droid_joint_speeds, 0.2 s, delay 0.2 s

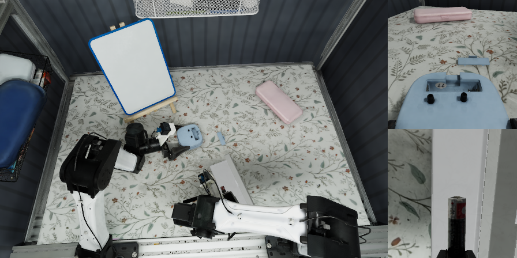R joints 74 101 65 -70 29 55, 138 -88 73, 39 -34 -85, 31 -83 47, 13. L joints -16 128 48 59 57 18, 387 51 37, 28 -94 -18, -96 -28 1, 87. Camera 19 10 836, 45 0 -89, -5 -100 -2

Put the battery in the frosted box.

[-0.11, 0.04, -0.21, 0.30, 0.03, -0.05, 0.91, 0.00, 0.00, 0.00, 0.00, 0.00, 0.00, 0.13]
